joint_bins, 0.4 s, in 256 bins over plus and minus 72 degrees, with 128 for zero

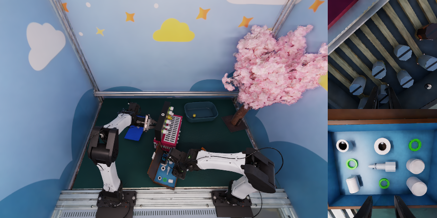R joints 66 91 53 -38 0 -5, 129 -15 49, 9 22 -97, 94 -34 1, 33. L joints -9 108 75 -37 81 -72, 343 79 198, -11 -98 -15, 77 -17 61, 15. Camera -131 65 903, 65 -1 -76, -1 -100 1

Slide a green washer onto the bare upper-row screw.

128 135 131 127 128 127 85 128 128 128 128 128 128 24
